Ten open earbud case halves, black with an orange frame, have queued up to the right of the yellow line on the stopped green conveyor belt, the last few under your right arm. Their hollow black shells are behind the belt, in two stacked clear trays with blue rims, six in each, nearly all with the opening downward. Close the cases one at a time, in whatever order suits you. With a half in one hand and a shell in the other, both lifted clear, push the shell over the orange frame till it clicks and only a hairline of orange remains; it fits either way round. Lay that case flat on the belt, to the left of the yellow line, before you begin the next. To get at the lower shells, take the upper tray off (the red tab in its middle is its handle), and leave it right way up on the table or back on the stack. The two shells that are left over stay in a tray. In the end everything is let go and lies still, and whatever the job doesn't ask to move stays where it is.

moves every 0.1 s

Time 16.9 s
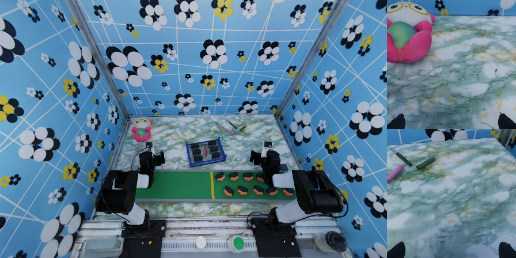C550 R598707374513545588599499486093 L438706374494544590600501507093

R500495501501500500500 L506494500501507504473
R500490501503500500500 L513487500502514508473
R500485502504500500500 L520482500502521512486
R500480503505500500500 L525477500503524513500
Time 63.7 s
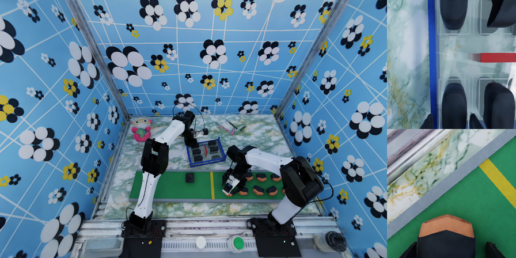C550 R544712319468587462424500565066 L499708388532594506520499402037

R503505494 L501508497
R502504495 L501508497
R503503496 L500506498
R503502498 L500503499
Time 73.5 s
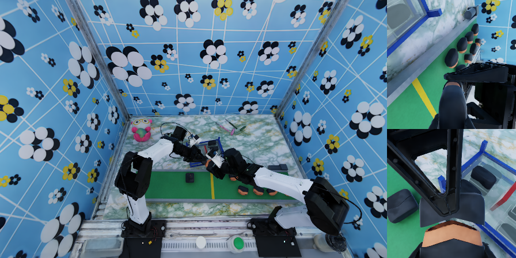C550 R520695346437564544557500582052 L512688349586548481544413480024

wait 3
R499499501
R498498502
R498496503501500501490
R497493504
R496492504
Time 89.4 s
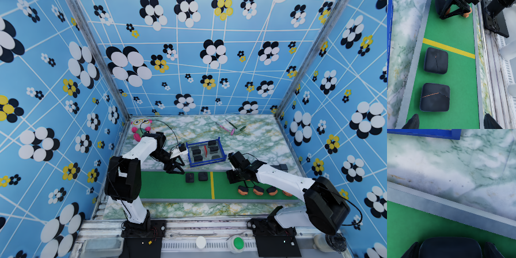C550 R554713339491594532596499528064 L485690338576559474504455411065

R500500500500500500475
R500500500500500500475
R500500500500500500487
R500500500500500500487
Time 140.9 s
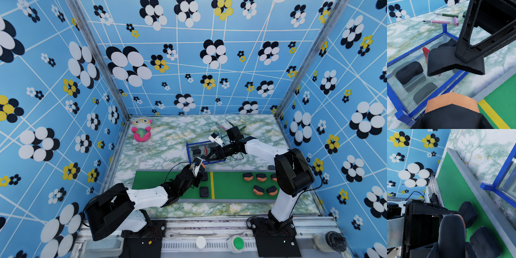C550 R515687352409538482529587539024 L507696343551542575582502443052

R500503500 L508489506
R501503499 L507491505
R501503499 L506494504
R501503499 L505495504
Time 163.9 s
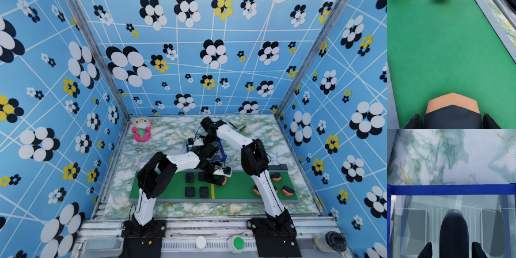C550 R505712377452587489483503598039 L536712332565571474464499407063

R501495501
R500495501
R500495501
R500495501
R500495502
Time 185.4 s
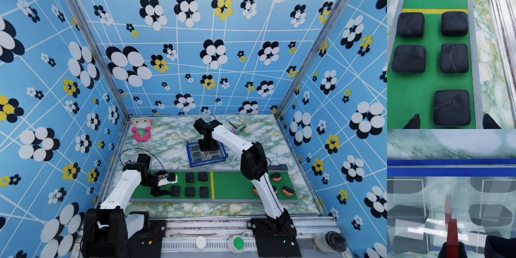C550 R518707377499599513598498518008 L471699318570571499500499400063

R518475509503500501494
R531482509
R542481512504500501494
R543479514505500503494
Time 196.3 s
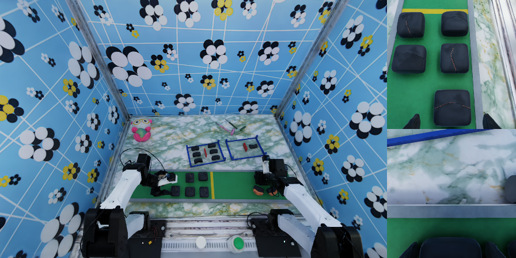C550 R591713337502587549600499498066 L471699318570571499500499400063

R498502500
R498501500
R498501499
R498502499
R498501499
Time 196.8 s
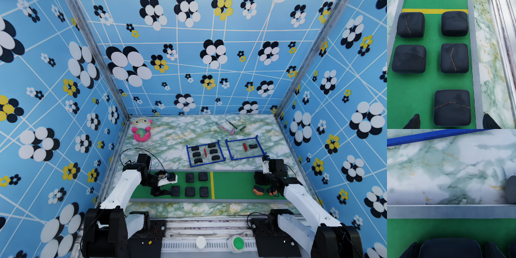C550 R591713337502587549600499498066 L471699318570571499500499400063

R498501499
hold
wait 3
R500500500500500500472
R500500500500500500472
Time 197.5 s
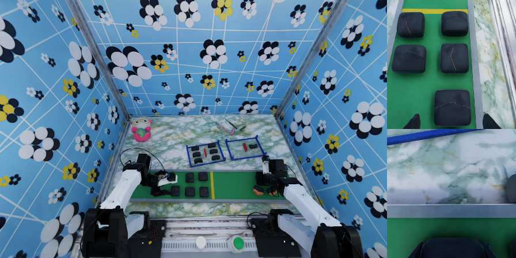C550 R591713337501587549600500498053 L471699318570571499500499400063

R500500500500500500486
R500500500500500500487
R500499500500500499487
R500500500500500499487
R501494500
R501488500
R500479501
R501470502
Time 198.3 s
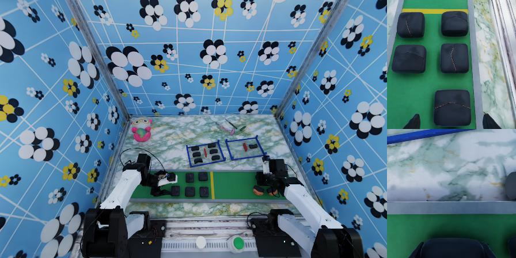C550 R591711337501588548600500498052 L471699318570571499500499400063

R490469504501493500490
R479473502500486499490
R467483498498479499490
R461488497498474499490
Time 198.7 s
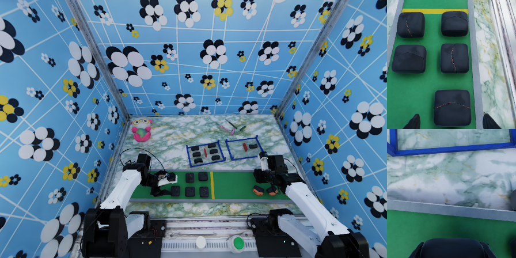C550 R585704338495587549599500511052 L471699318570571499500499400063

R460491497498473499490
R459492497498472499490
R458491499499472499490
R458491500500472500490
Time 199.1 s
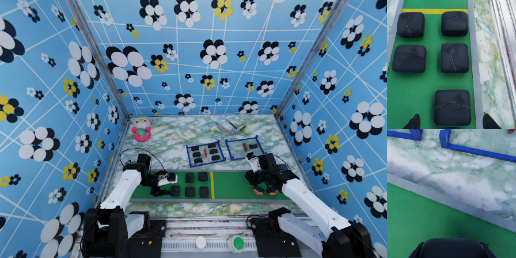C550 R572704336483589543592500538052 L471699318570571499500499400063

R457492501500472500490
R457493501501471500490
R455492503503471501490
R454492505504471502490
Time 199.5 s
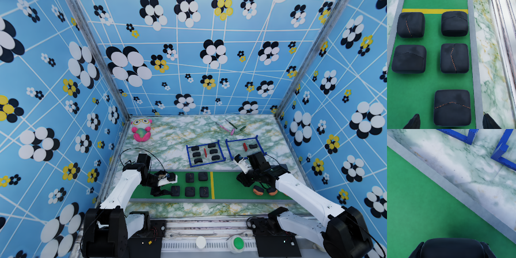C550 R560705335472590534578500562052 L471699318570571499500499400063

R452492506505471503490
R451493506505471504490
R451496504505470504490
R452500503504470504490
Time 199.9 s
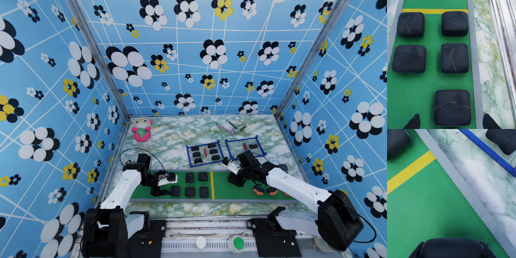C550 R547707334463589525558501581052 L471699318570571499500499400063

R455503503504471504490
R458504503503473504490
R469504503504481504490
R479504503504488504490
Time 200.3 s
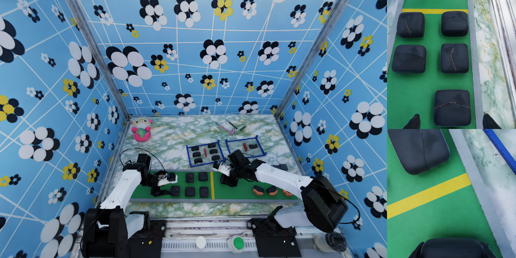C550 R538711334458589516540502592052 L471699318570571499500499400063

R488503503503493504490
R492505501502495503490
R495506498500496501490
R497505497499497501490
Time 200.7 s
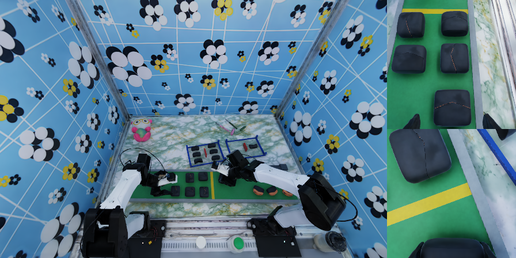C550 R536712336455588518537500593052 L471699318570571499500499400063

R496503498499497501517
R497502497499497501517
R498502497499497500513
R498502496499497500500
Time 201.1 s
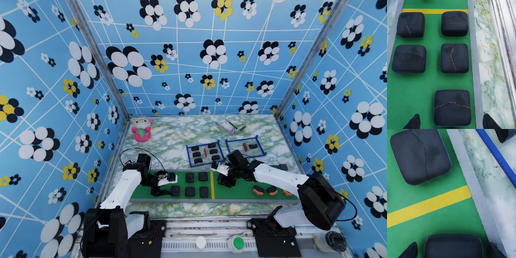C550 R535712336454587518536499593068 L471699318570571499500499400063

R499503496
R499502497
R499495498
R499489498
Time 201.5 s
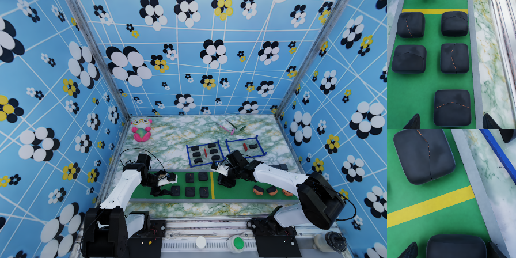C550 R535712335454587516534500594068 L471699318570571499500499400063

R500474499 L506499502500502500500
R499458501 L512498504500504500500
R498460503 L511498505
R495464508500498501500 L517498509500503500500
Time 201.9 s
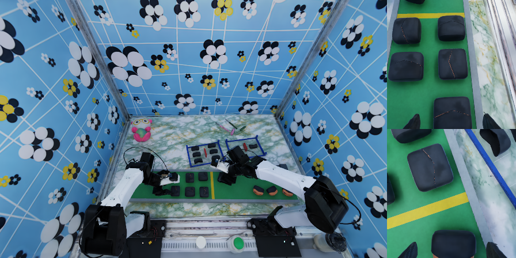C550 R534704336453587517534500594068 L474698318570571496496498400063

R494474510497496500500 L523497512500504501500
R487479522496492500470 L534497515500506501500
R483484529496490500470 L538497519500506501500
R490492521496492499485 L526499517
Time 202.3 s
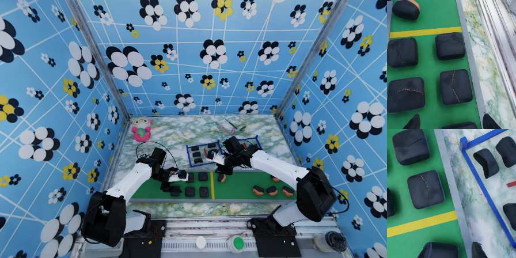C550 R528698344452587511526502596039 L485698320569571487485496401063

R489496521496491500500 L526500518501501501500
R487497523496490501500 L530500517502501502500
R486496527497490501500 L532499517502503502500
R485499529497490502500 L535500518503503501500
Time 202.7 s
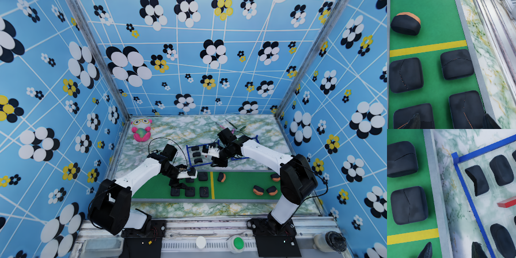C550 R523699353451587504517505598039 L494698323568571482480495402063

R484500528497489502500 L535500519503502501500
R483501530497489503500 L536501518503502501500
R483503531497488503500 L540502518503503500500
R484505530497488504500 L541502519503502500500
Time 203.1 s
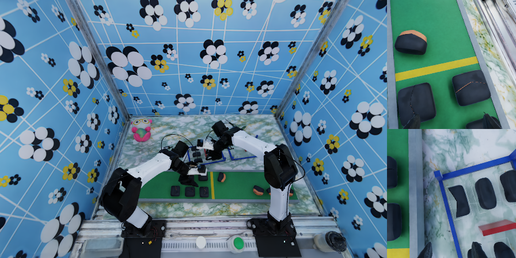C550 R516702364448586497506506600039 L506698327566572478475494403063

R483505530497488504500 L542503519504502499500
R484507528498489505500 L544504518504502499500
R484508527499489505500 L544504518504502499500
R486508524499490505500 L543505518504502499500
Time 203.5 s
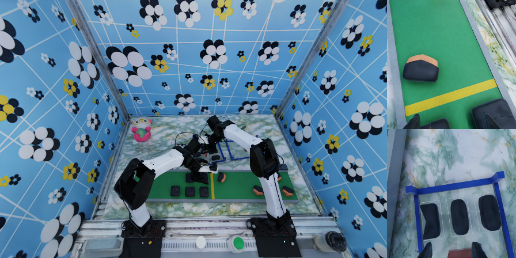C550 R509706376445583493494505600039 L519700330565572475470495405063

R491504516498492504500 L531503515504501499500
R495504511498493504500 L526503513504500499500
R497502508498495504500 L523503512503500499500
R496502510499496504500 L524504512503500499500
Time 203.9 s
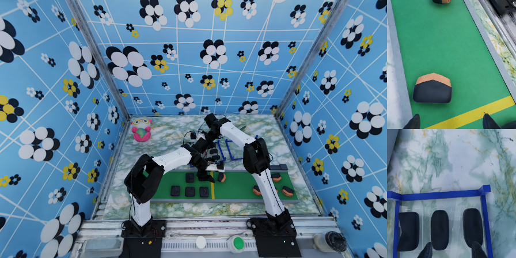C550 R505708382441580490486502599039 L527702333565572474467495406063

R497503509499496503500 L522504511503500499500
R498502507498497503500 L518503509503500499500
R499501504498498502500 L516502509504500499500
R501501503497498502500 L515501509504500498500
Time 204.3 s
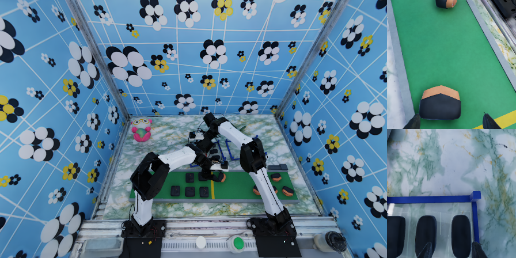C550 R503710385439579489483500598039 L532703334565571473466496406063

R501500503498499502500 L514502508504500499500
R501501504498499502500 L513502508503500499500
R501501504498499502500 L514502508503500499500
R501500503 L511501507503499499500
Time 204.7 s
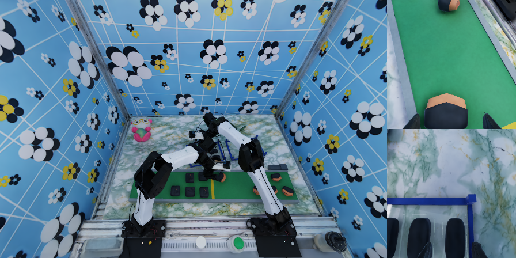C550 R501711387438578489481498598039 L535704335565571473465496406063

R503499501497500501500 L508500506503499499500
R505498498496501500500 L506500506503499499500
R504498499497501500500 L505500506503499499500
R505498499497501500500 L505499506503499499500
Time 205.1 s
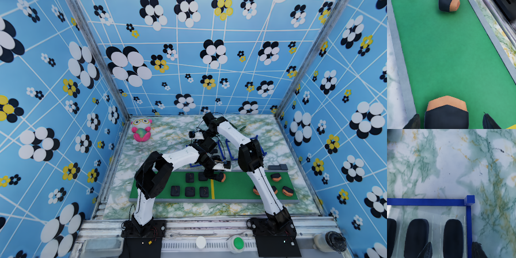C550 R501711387438577489480498598039 L535704335565571473465496406063

R504498499497501500500 L505500506503499499500
R504498499 L505500505503499499500
R502499499 L503500504
R501501498 L502500502
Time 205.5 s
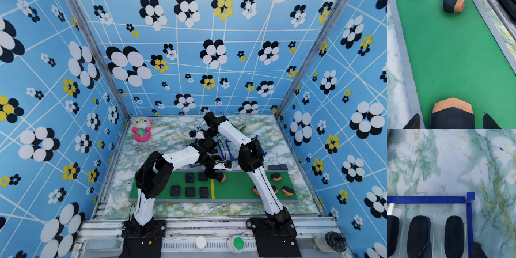C550 R502710387438577488481500598039 L536704336565571475466498406063

hold
hold
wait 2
R500506502 L497505499500502500500
R500511504500501500500 L495509499500503500500
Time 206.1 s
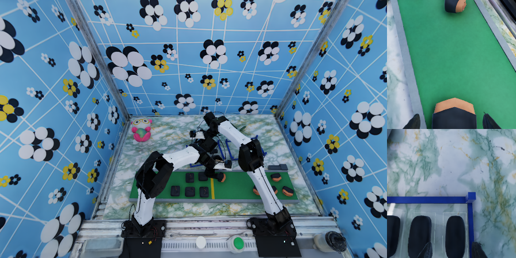C550 R502711387438577487481501598039 L537704336565572476466499406063

R500515504 L495514499
R500515503 L496515499
R501515502 L496515497
R501514502 L495515496
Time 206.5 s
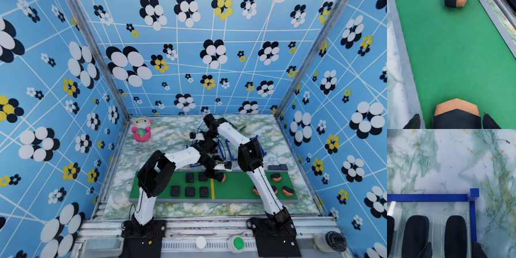C550 R502715387438577487481502598039 L537707337565572475465500406063

R501510503 L494512496
R501508503 L495512496
R501511502 L495513496
R502512501 L494513496
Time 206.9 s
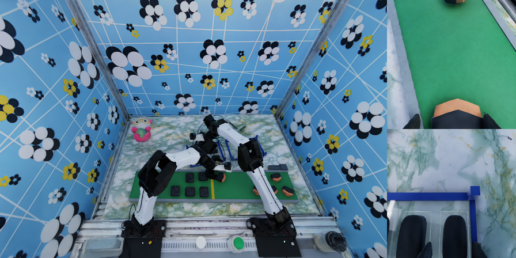C550 R502717387438577487481501598039 L537709337565572476465500406063

R501509502 L494513496
R501507502 L494510496
R501506502 L494508496
R501506501 L494507495
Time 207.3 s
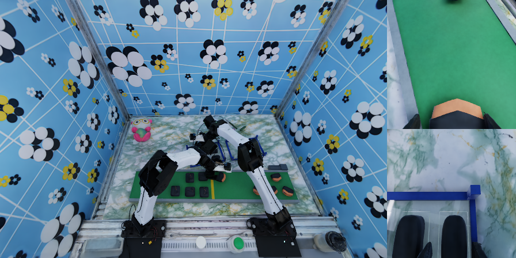C550 R502717388438577488481500598039 L537710337565572476465500406063

R502506501 L494507495
R502506500 L494507495
R502505500 L495505496
R502505500 L497502498
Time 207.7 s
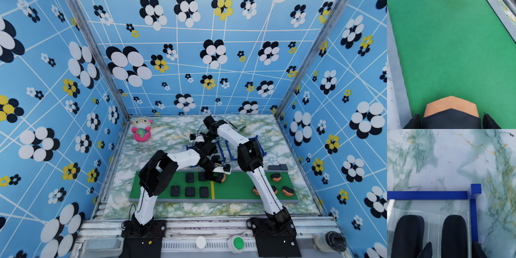C550 R502718388438577487481501598039 L536712336564572475464499407063

R501503501
R501502501
hold
hold
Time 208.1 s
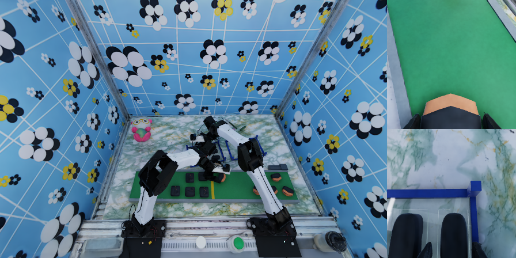C550 R503719388438577488482501598039 L536712336565572474464499407063

hold
hold
hold
R500499500500500500473 L500500500499500500475
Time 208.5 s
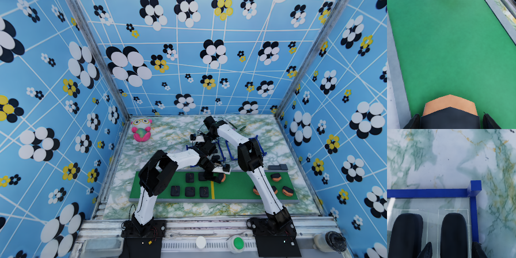C550 R503719388438577488482501598032 L536712336565571474463499407058

R500499500500500500473 L500500500500500500475
R500499500500500500486 L500500500500500500486
R500499500500500500489 L500500500500500500486
R500499500500500500489 L500500500500500500486
R500499500500500500489
R500494500 L500495500
R499488500 L500489500
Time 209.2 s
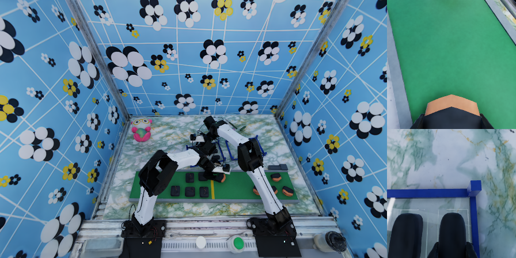C550 R503719388438577488482501598024 L536712336565571474463499407052

R499479501 L500480500
R499470502 L500470500
R500468498496505501490 L498464502500498500490
R501471493491509501490 L498459504502496498490
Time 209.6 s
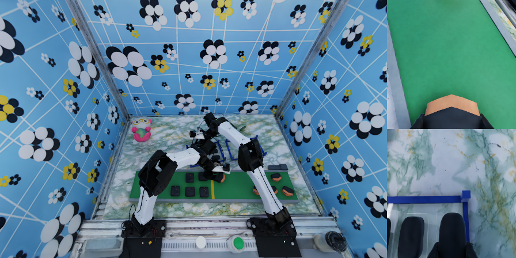C550 R502713389437577488484501599024 L535710335563572472464496407052

R503473488486514503490 L495458506502492496490
R504466486485517506490 L493461507502489496490
R505457486486520508490 L490468506502486496490
R502448490489521511490 L488475506501485496490
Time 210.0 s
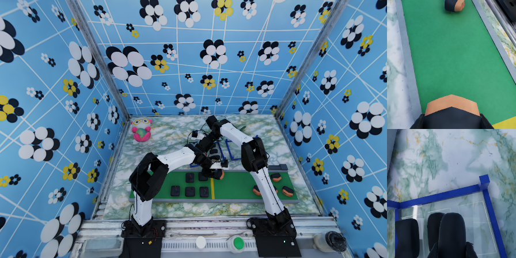C550 R506712381435574483501523597024 L532702335568570477472497404052

R501447490491521513490 L487479507502483496490
R501452489491521514490 L487479511504481495490
R502458487490522514490 L487480513506479494490
R503461487490522514490 L488480515507478493490
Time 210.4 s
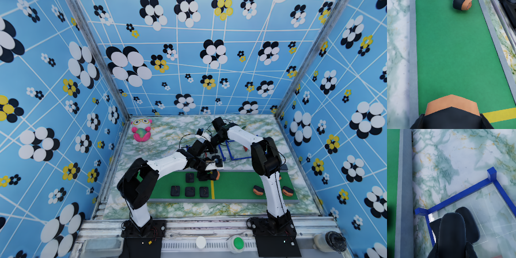C550 R509705374427567487521539590024 L526700334572568487487495401052

R503461487491521514490 L488481517507477492490
R503461488492521515490 L487481519507476491490
R502461488492520515490 L486482519508475491490
R503463487492520515490 L487481520508475490490
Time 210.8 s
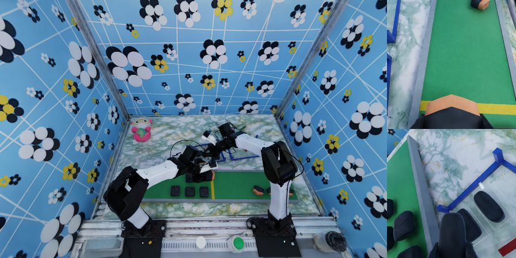C550 R513701366420560494536556575024 L519701334575566502506496400052

R502464487492520514490 L488481521509475489490
R502465486491519514490 L487481522509474488490
R501465486491518514490 L487481523510474487490
R500466486490518515490 L487479524510474487490
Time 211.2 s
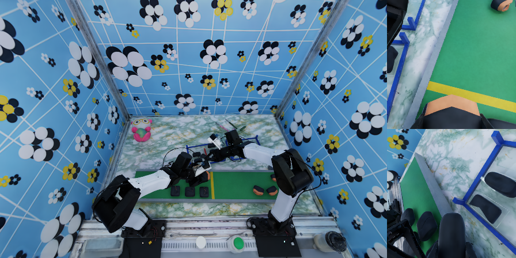C550 R516698357415553501545570556024 L513702334577561518526497403052

R499468486491517514490 L489476526510475486490
R498470488492515513490 L491475526510477486490
R495470491495512512490 L493475525510480487490
R493473497500507509490 L497475522510485489490
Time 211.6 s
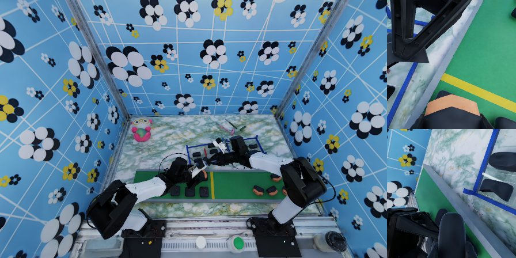C550 R518696352412548506546580538024 L509703335576556531540496408052

R494475499501506508490 L498474521510486490490
R495477499502505507490 L498474519509487491490
R496479496502505507490 L497476518509488491490
R496479495503505507490 L497477516509489491490
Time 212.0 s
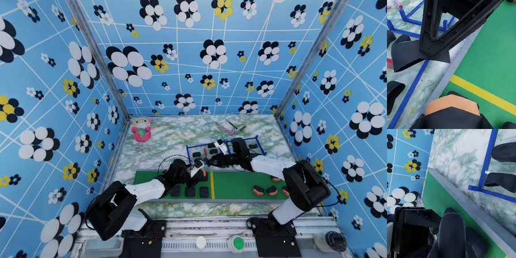C550 R518694349411544508545585528024 L508703337575553539548496412052

R496479496503505507490 L497478515508489491490
R496479497503505506490 L497477515508489492490
R496478500505505505490 L498476516509490492490
R496479503507504505490 L500475515509492492490
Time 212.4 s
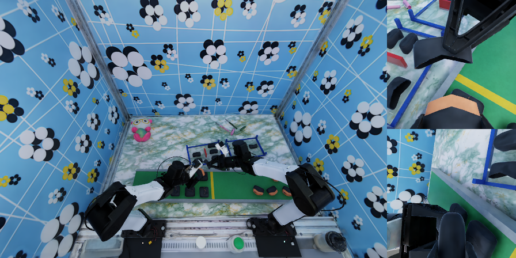C550 R518693346410542509543588521024 L506703338574550544553496415052

R496481505508503504490 L501477513508493493490
R496483507509502503490 L501477512508494494490
R496484507509501502490 L501478512507494495490
R496484506510501502490 L502478511507495495490
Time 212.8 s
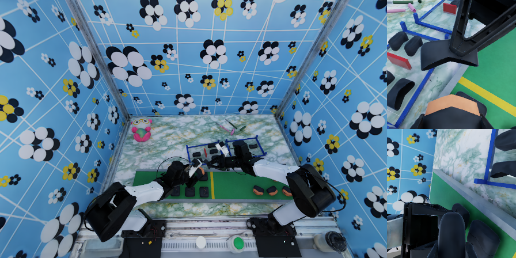C550 R518693346409541510542588520024 L506701339574548547555497417052

R496484506510501502490 L502481509507496495490
R497485506509501502490 L502486507505497496490
R498488505507501502490 L501492504503498498490
R499494504504501501490 L501497501
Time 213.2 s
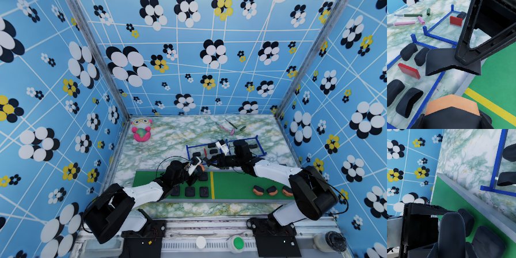C550 R517689347409539513541588525024 L506697342574543552558499418052

R499498502
hold
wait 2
R499500501498500501490 L502499501
R498499502496501501490 L503497504
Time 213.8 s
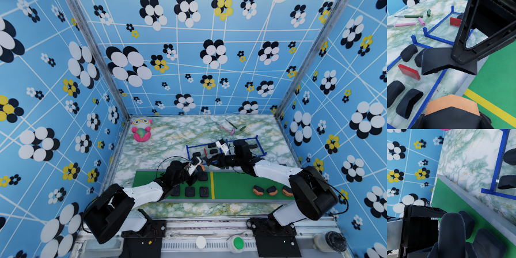C550 R517689348409538514541587526024 L507697342574543552558499418052

R498499502496501501490 L505495505501501499490
R498500502496501501490 L506493507
R498500502497500501490 L506493507
R498500502497500501490 L506493508
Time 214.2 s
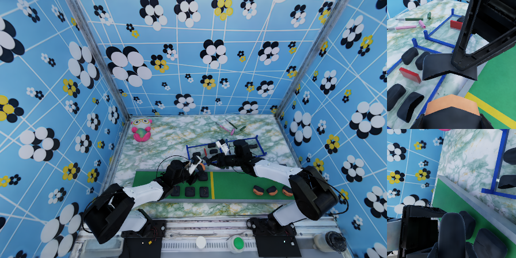C550 R517689348409538515541588525024 L507695343574541552558499418052

R498500501 L506494507
R498500501 L505496507500500500490
R498500501 L505497506
R498500501 L503500504
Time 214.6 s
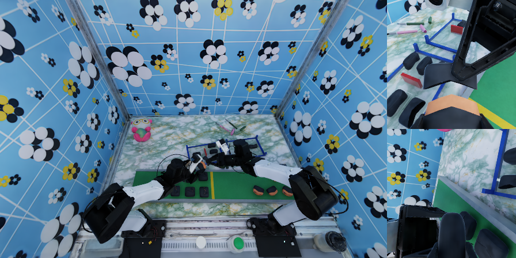C550 R517688348409538515540588523024 L508694344575540553558500418052

L503501504
L503502503
L502501503
L502501503
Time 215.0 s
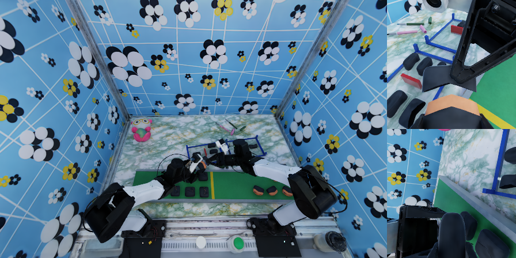C550 R517688348408538514540589522024 L509693344575540553558500418052

L502501502
L501503501
L500504500
L499503500
